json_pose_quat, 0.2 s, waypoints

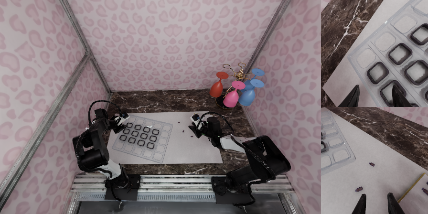R 337 -118 81, 62 59 -52, 71 -70 4, 32. L 348 350 83, 53 -41 -75, -78 -58 -24, 48. Camera -117 36 887, 60 6 -79, 4 -100 -5
{"right": {"position": [0.337, -0.118, 0.081], "rotation": [0.171, -0.801, -0.344, -0.460], "gripper": 0.032}, "left": {"position": [0.348, 0.350, 0.083], "rotation": [0.052, 0.815, -0.456, 0.353], "gripper": 0.048}}

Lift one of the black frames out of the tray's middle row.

{"right": {"position": [0.334, -0.086, 0.080], "rotation": [0.214, -0.773, -0.408, -0.437], "gripper": 0.030}, "left": {"position": [0.340, 0.345, 0.082], "rotation": [0.086, 0.788, -0.522, 0.314]}}
